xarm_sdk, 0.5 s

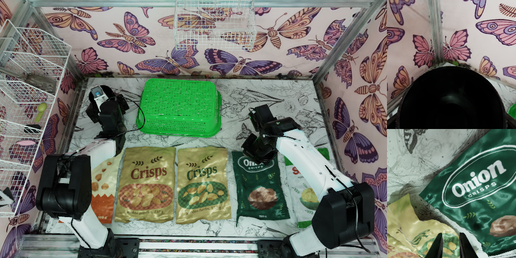R 305 -183 110, 3 15 -99, -61 -78 -14, 21. L 515 371 156, 83 50 -25, 52 -86 1, 88. Camera 19 14 897, 45 1 -89, 1 -100 0
right.set_servo_cartesian([305.3, -183.4, 110.1, -172.1, 3.5, -37.6])
right.set_gripper_position(191)
left.set_servo_cartesian([515.2, 370.6, 156.1, 178.1, -75.8, 33.0])
left.set_gripper_position(797)

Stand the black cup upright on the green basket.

right.set_servo_cartesian([278.8, -202.0, 115.5, -180.4, 0.5, -39.6])
right.set_gripper_position(189)
left.set_servo_cartesian([513.9, 372.0, 171.2, 181.3, -74.7, 30.0])
left.set_gripper_position(747)
